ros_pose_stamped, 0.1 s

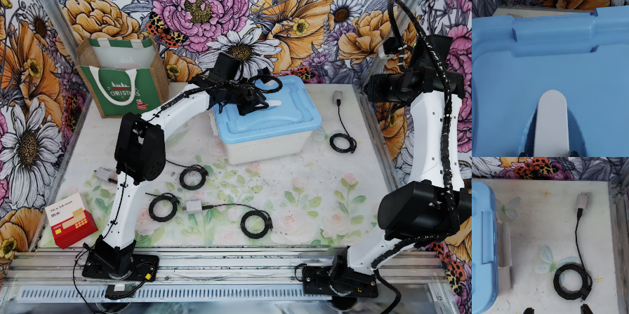R 438 -351 321, 72 11 -68, 14 -99 -1, 28. L 489 -70 192, 30 -80 -52, -95 -30 -10, 27. Camera -162 -7 844, 55 2 -83, 6 -100 2
right_pose: {position: {x: 0.4376, y: -0.3513, z: 0.3213}, orientation: {x: -0.914, y: -0.063, z: -0.398, w: 0.034}}
right_gripper: {position: 0.0278}
left_pose: {position: {x: 0.4890, y: -0.0700, z: 0.1923}, orientation: {x: 0.688, y: -0.537, z: 0.417, w: 0.252}}
left_gripper: {position: 0.0275}

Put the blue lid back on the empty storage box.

right_pose: {position: {x: 0.4375, y: -0.3513, z: 0.3213}, orientation: {x: -0.915, y: -0.062, z: -0.398, w: 0.034}}
right_gripper: {position: 0.0285}
left_pose: {position: {x: 0.4844, y: -0.0716, z: 0.1915}, orientation: {x: 0.701, y: -0.524, z: 0.401, w: 0.270}}
left_gripper: {position: 0.0271}
